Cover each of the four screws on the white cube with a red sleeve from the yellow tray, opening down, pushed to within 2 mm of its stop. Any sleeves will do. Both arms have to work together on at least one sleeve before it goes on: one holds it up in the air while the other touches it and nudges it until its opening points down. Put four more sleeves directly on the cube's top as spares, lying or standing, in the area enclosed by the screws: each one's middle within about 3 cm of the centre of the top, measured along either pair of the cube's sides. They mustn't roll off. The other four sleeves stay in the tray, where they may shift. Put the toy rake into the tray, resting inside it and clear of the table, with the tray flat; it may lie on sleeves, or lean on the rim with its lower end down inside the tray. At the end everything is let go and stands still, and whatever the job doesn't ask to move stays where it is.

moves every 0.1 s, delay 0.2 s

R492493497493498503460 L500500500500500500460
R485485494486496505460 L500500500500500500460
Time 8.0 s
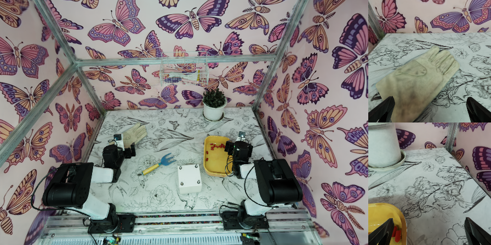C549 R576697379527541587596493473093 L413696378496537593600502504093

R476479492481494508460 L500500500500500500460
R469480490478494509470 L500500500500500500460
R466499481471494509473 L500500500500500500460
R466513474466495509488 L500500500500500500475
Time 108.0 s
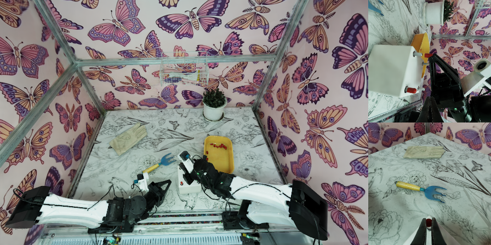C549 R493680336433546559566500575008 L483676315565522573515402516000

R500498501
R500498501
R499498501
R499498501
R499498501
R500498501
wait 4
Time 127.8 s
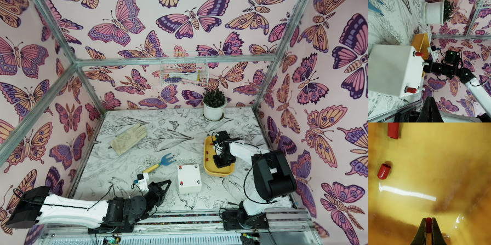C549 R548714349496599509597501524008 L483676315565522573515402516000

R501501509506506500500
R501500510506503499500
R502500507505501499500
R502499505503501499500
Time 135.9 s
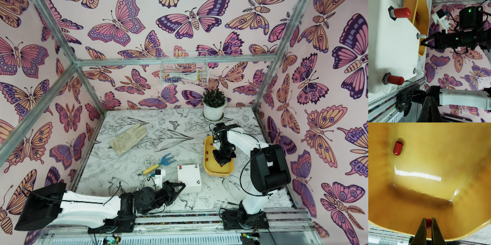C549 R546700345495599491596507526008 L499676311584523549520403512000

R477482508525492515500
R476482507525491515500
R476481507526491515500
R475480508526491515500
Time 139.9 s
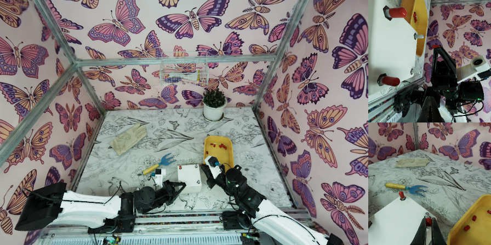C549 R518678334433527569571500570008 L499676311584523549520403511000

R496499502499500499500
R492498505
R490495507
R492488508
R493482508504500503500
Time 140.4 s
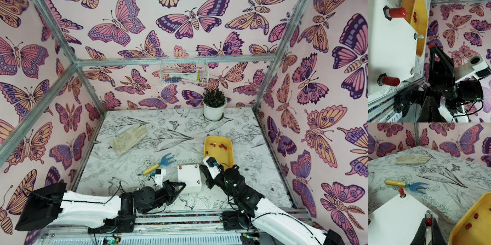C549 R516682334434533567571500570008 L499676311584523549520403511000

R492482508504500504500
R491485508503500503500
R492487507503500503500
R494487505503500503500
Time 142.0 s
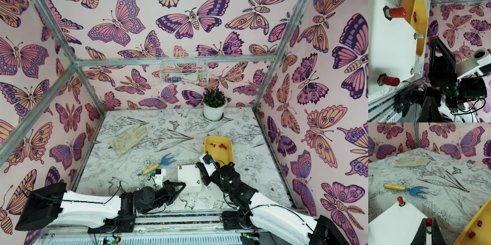C549 R513680337433529568571500570008 L499676311584523549520403511000

R499498500
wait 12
R500501500
R500502501499500499500
R499502501
R499503501
R499503500
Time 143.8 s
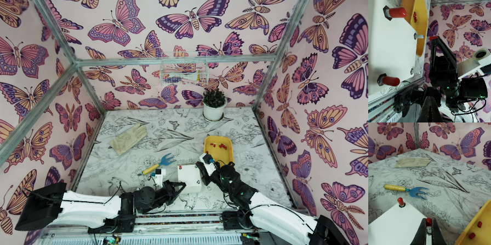C549 R513679337433529568571500570008 L499676311584523549520403511000

hold
hold
hold
R500505500499500499500
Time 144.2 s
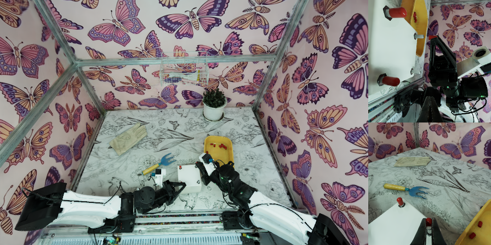C549 R513680337433529568571500570008 L499676311584523549520403511000

R500508500498500498500
R500509500497500497500
R501510500497500497500
R501509500497500497500
R501510500497500497500
R500510499497500497500
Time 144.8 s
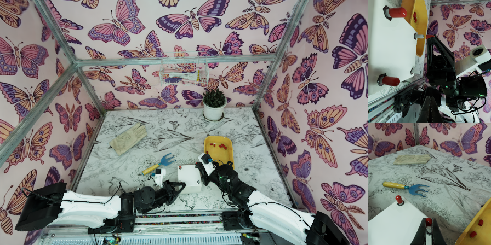C549 R512682338433532567571500570008 L499676311584523549520403511000

R500508499498500498500
R501506499
R502506499
R502506499
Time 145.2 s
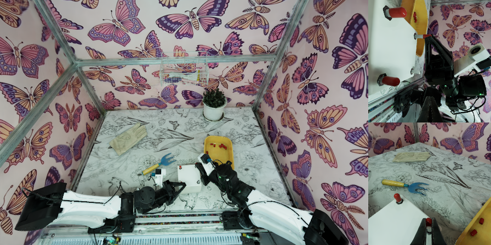C549 R512683338434534567571500570008 L499676311584523549520403511000

R501506498
R501506498
R501506498
R502506499
R501506499
R501505499
R501505498
R502505499
R502505499
R501505499
R501505498
R501505498
R501505499
R501505499
R501505499
R501505499
R501505499
R501505499
R501505499
R501504499
R501504499
R501506499498500498500
R501508499498500497500
R501508499498500497500
R501508499498500497500
R501508499498500498500
R501508499498500498500
hold
R499494501
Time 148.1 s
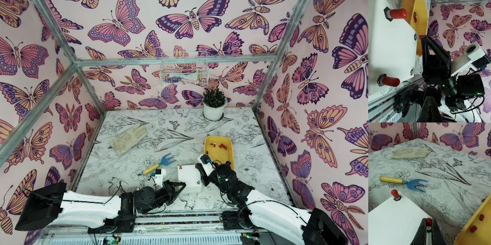C549 R513687338436538566572500570008 L499676311584523549520403511000

R499494501
R499494501
R499494501
R499495501
R499495501
R499496501
R499496501
R499497501
R499496501
R499497501
R499496501
R499497501
R499496501
R499497501
R499497501
R499497501
R499496501
R499496501
R499497501
R499499501500500500500
R499501501499500499500
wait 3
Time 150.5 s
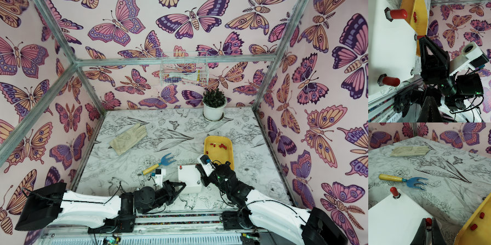C549 R513687338436539566572500570009 L499676311584523549520403511000

hold
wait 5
R499499500501500500514
R499499500501500500511
R499499500501500500506
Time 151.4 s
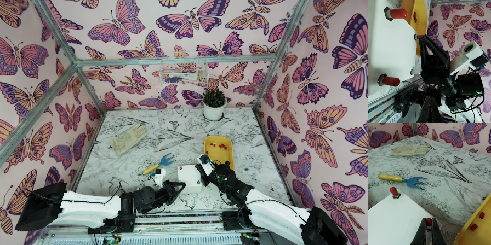C549 R513687338436539566572500570013 L499676311584523549520403511000

R499498500
R500490499502499502500
R501483498504499504500
R505476497503500504500
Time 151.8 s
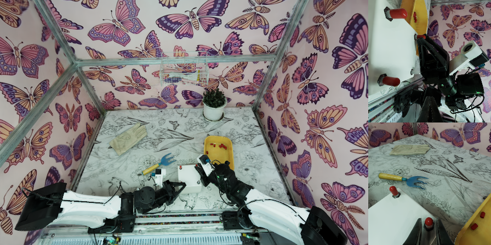C549 R513687338436540566572500570020 L499676311584523549520403511000

R509473496500502503500
R514481501493505499500
R517492507486507496500
R521507514479511494500
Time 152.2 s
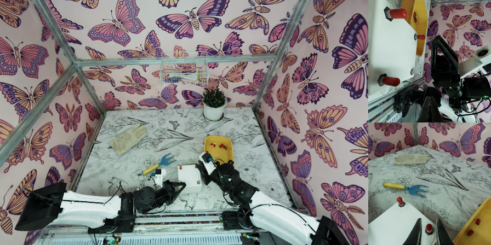C549 R514675337434531568572500569020 L499676311584523549520403511000

R522518516474512492500
R521523515473513493500
R521522515473513494500
R521522514475514495500
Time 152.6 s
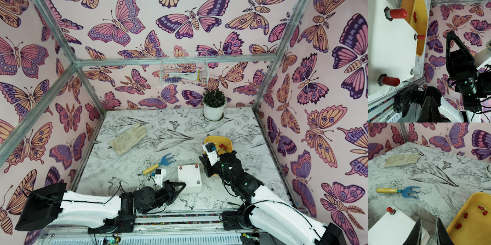C549 R519673345445546570581507559020 L499676311584523549520403511000

R522521514476515495500
R521520513477516496500
R522519514477517496500
R523520515478518495500
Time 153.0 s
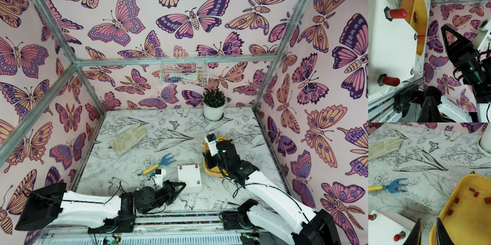C549 R524677351457563565588514546020 L499676311584523549520403511000

R523522514478519494500
R524523513479520493500
R525523512479520493500
R527523511480521492500
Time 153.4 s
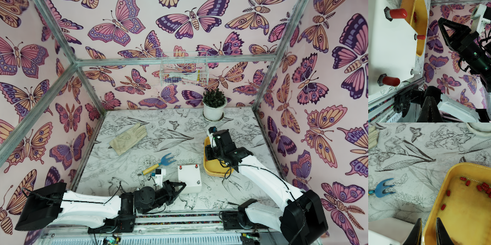C549 R528681359471578556595517526020 L499676311584523549520403511000

R527524510480522492500
R525525508481522491500
R524524505483520492500
R522521501485517492500
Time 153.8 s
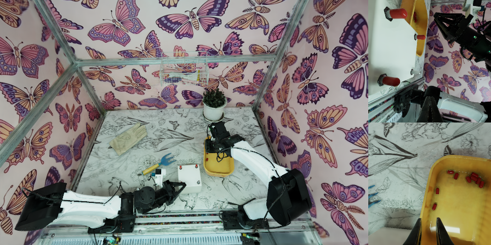C549 R533686365485588546599514505020 L499676311584523549520403511000

R521518498487515493500
R519516498489513493500
R517515497490512494500
R517515496491511494500
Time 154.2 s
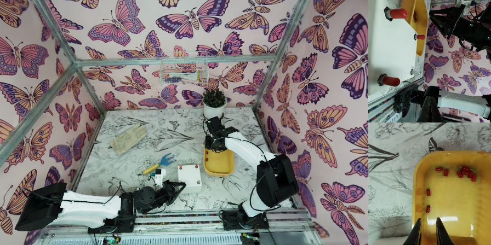C549 R535690369495593538599509491020 L499676311584523549520403511000

R516514496491510494500
R516513496491510494500
R515513496491510494500
R515512494492508494500
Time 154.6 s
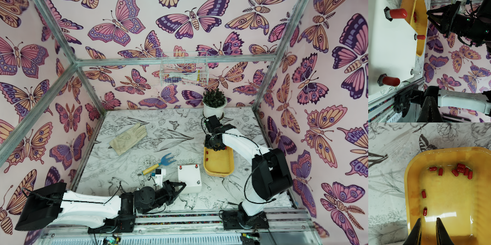C549 R537693370500594533598506483020 L499676311584523549520403511000

R514510492494506495500
R513508491495504495500
R512507492495504496500
R512507492495503496500
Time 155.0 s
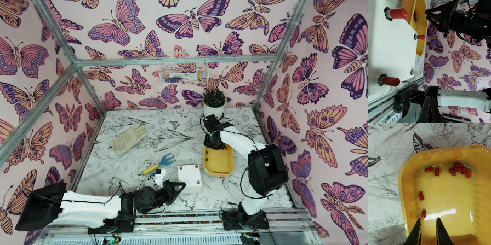C549 R537694371503595530598504479020 L499676311584523549520403511000

R512507492495503496500
R510506493496502496500
R506504494497502497500
R503503496
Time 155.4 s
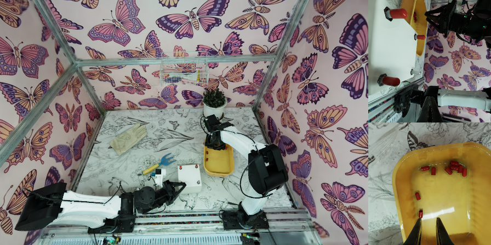C549 R539695370505596528597501477020 L499676311584523549520403511000

R501502498
hold
hold
hold
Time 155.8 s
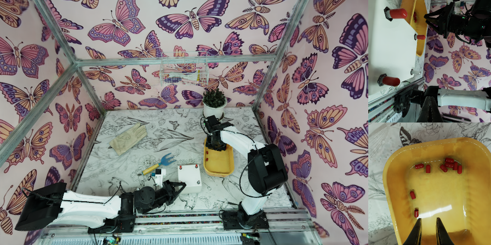C549 R541696369508596526597498475020 L499676311584523549520403511000

hold
R502508512
R505516525
R506516528
R505517530502500501500
R502514528504498502500
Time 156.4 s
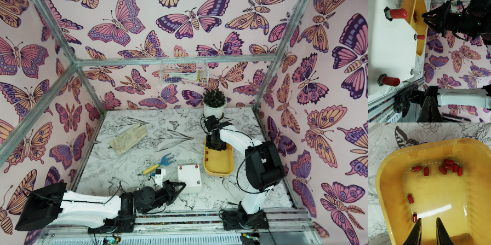C549 R543701372510597523596497473020 L499676311584523549520403511000

R501513528504498502500
R500511522503498502500
R498509518503498502500
R497508514503497502500
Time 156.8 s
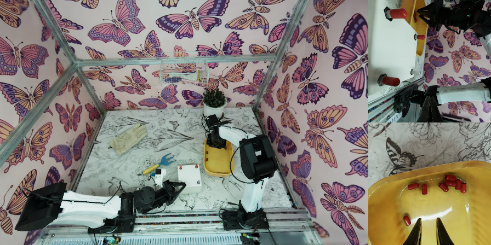C549 R544707379511597523596496471020 L499676311584523549520403511000

R497509512503497502500
R498509510502498502500
R498509508502498502500
R499509506501498502500
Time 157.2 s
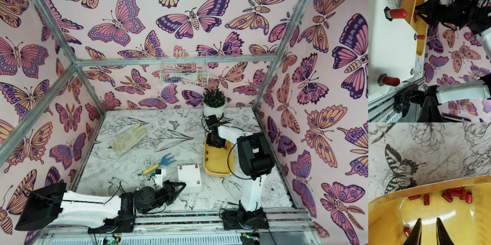C549 R544709381510596525596497471020 L499676311584523549520403511000

R499509504501498502500
R499511502
R498511500500497501500
R499510498499497501500
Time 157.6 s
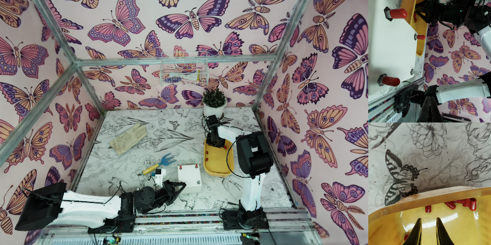C549 R544711383510596527596498471020 L499676311584523549520403511000

R499509497499497501500
R499507497499497501500
R499507497499497501500
R499506497498498501500
